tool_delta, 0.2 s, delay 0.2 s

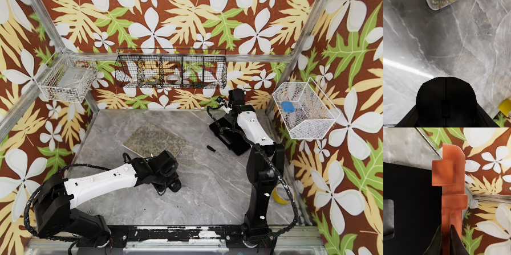R 233 696 660, 20 73 66, 64 -60 47, 9. L -84 785 328, 33 91 24, 74 -40 54, 57. Camera 882, 1 78 63, 100 -1 0

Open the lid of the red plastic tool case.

R500501497500500499493 L500500500500500500474
